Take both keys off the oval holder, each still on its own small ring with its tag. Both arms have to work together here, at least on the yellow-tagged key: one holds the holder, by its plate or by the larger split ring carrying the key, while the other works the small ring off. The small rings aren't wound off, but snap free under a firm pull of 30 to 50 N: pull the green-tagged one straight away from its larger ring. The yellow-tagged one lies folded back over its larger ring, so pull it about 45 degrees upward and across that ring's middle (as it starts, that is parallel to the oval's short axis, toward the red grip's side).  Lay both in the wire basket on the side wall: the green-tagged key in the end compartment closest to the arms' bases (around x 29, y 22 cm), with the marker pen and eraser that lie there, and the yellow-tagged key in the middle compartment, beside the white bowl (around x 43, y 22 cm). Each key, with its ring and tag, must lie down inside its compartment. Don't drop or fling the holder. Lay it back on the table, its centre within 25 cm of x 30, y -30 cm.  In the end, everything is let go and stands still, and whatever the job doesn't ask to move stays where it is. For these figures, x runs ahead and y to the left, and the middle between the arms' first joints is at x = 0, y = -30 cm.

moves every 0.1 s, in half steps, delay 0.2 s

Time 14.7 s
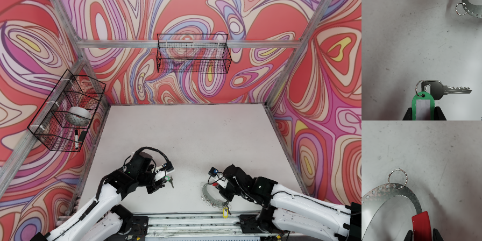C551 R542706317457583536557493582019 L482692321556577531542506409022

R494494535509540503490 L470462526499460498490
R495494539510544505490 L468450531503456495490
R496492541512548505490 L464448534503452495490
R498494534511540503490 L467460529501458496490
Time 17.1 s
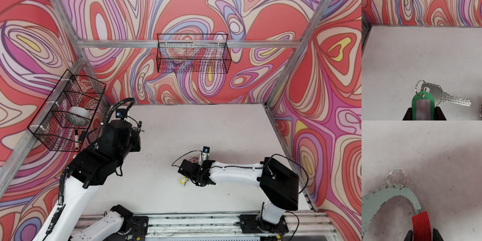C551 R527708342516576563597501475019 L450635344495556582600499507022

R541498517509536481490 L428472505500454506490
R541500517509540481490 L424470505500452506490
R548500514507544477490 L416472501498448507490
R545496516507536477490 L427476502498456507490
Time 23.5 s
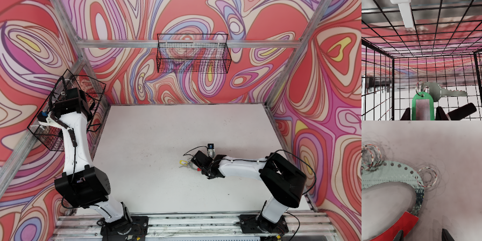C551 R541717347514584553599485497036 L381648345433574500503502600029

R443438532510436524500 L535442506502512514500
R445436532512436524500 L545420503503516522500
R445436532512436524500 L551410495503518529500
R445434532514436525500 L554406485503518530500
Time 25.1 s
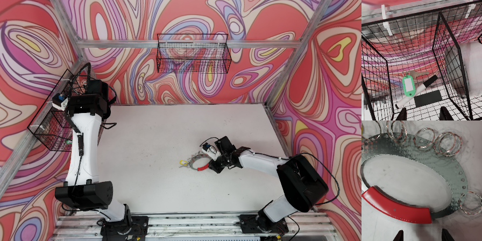C551 R540717348463590524566508575036 L397630348421558518524503597032

R458444532527434533500 L500484487
R461442535527434533500 L500492494
R463440535527434533500
R466442532527434533500 L501504504
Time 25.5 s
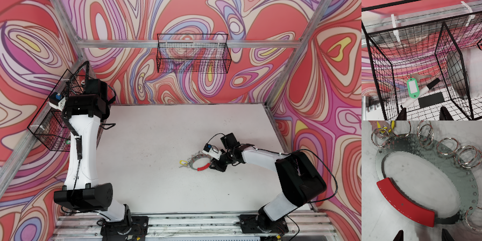C551 R540717348448585512544514589036 L397626346419556519523501597032

R470446526527434533500 L502504506
R473450521525434532500 L502504506
R477450520523434533500 L499504504
R478452517522434531500 L499506504
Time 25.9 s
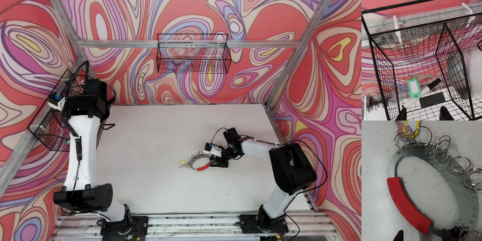C551 R539716350438578498516515597036 L397626346419556519524501597032

R481454514520436531500 L499506504
R485456507518438530500 L499506504
R489458504518438530500 L499506504
R490460501515440529500 L499506504
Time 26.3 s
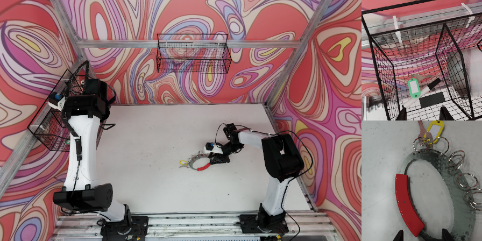C551 R538715353433572481486513598036 L397626346419556519524501597032

R492460500513440529500 L499504504
R491460499512456524500
R491460497510472518500
R490460495509486514500
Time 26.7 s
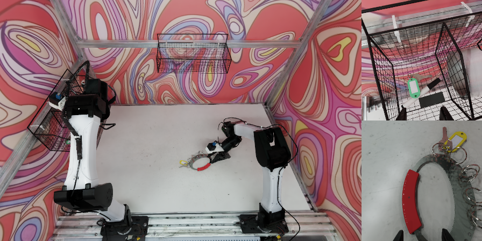C551 R538715354434567466461508592036 L397626346419556519524502597032

R489462504508494512500
R486464510509498510500
R485466513509498510500
R488468514509500508500
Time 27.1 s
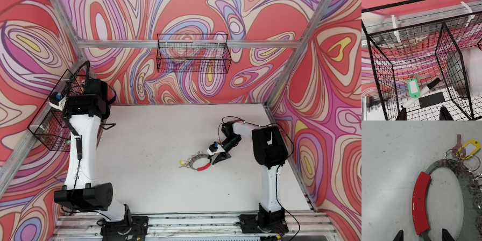C551 R539715351435564459450506587036 L397626346419556518524502597032

R491474511508500506500
R495480506
R497486503
R499488503
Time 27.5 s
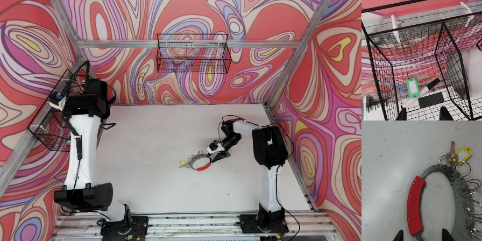C551 R538712353434563460450503587036 L397626346419556519524502597032

R499494503
hold
hold
hold
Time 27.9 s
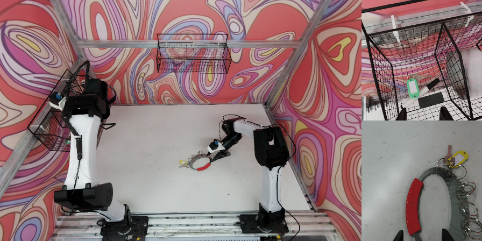C551 R538710353433563461450501587036 L397626346419556519524502597032

R489520485500498500500 L527492500500516500500
R476536470 L553484502501532502500
R466552456500494500500 L573474500501546502494
R461560454500494500500 L580462494504552501494
R470550476 L579464490506552500493
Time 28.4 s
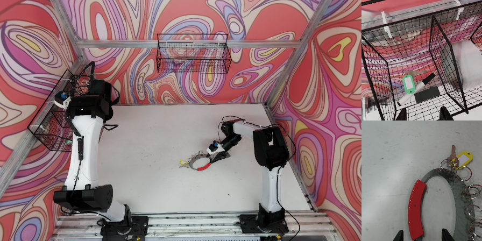C551 R536713350434563460449502586036 L402627348421556525532504595031

R483542493 L581476492503552501500
R491534505 L584494493501554502500
R496536501 L586502494501552502500
R497532497 L585514490502552499500
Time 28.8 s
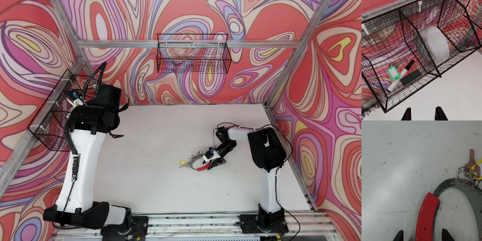C551 R532718346435563458446501584036 L415623347430555546556502583024

R498530494 L584518489503552497500
R500526492 L556512491503536497500
R500526492493502498500 L556514491503534497500
R499526490493502498500 L562522491503536497500
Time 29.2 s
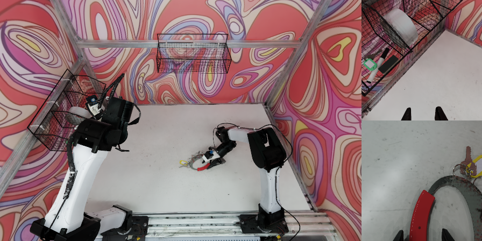C551 R532719347434564460447498585036 L428627345445556562577505564024

R499526490493502498500 L562526489503534497500
R501524489493500498464 L561524487505534494500
R500518492495500497464 L563524487506536494500
R501514496499500498483 L559522488505532494500
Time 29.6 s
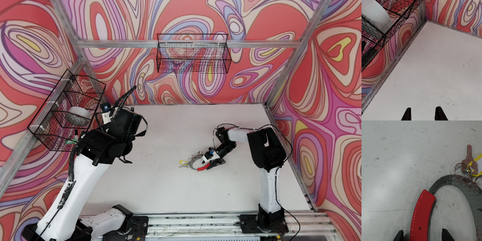C551 R532720346434563460448499585027 L437633343456557569587506550024

R501514497499498496482 L563526487505534494500
R503514497501498496482 L567526488504536492500
R504514499 L560526490504534492500
R504514499501498496490 L564526489504536492500
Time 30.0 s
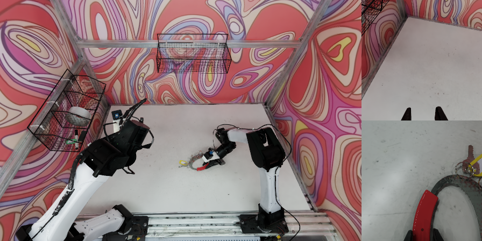C551 R531720346432561459449500586019 L446639341470558575594506534024

R504512499 L569528487504538492500
R506512498 L565524488504534492500
R506512498501498496490 L565524488504536492500
R506512498501498496490 L569526487503536491500
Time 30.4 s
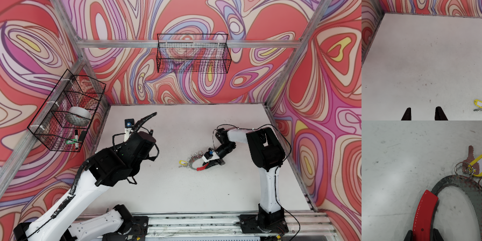C551 R531721346432561459449500586019 L456646338484560579599506516024

R506512498501498496490 L563524487503534491500
R506496498501498496490 L569524485501536491500
R506482498500498494490 L573526486501536491500
R506470498500498494490 L575528485502536493500
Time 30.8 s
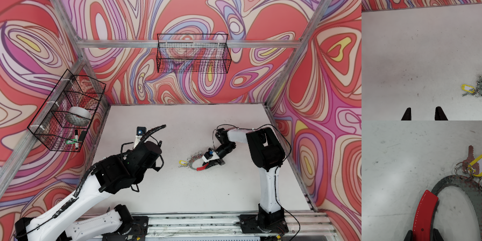C551 R531721346432561459449500586019 L465653336498561579600505499024

R505458496501498496490 L578532482500536494500
R506444494 L580532481500538492500
R506436494 L576530483500536492500
R506426486501504497490 L579532484500538492500
